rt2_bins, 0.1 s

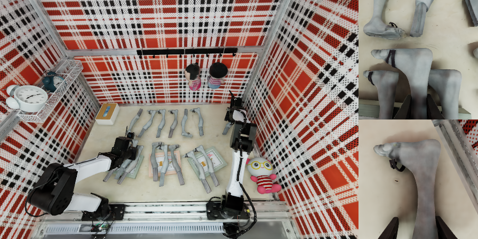R 577 -457 15, 46 -16 -87, -40 -92 -4, 50. L 325 212 45, 64 -7 -77, -19 -98 -7, 17. Camera -128 -83 876, 64 1 -77, -1 -100 -2

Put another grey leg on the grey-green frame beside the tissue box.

0 128 128 128 128 128 128 124 128 128 128 128 128 128 255
